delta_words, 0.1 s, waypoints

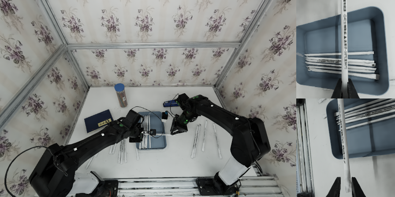R 138 667 315, -47 85 -24, 12 33 94, 16. L -32 692 313, 42 86 27, -3 31 -95, 7. Camera 789, 0 76 65, 100 0 0

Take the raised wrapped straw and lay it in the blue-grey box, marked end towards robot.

R right 66 down 6 near 2 tipaway 5 cw 30 tipright 3 open 1 L right 14 down 2 near 2 tipnear 4 ccw 21 close 2
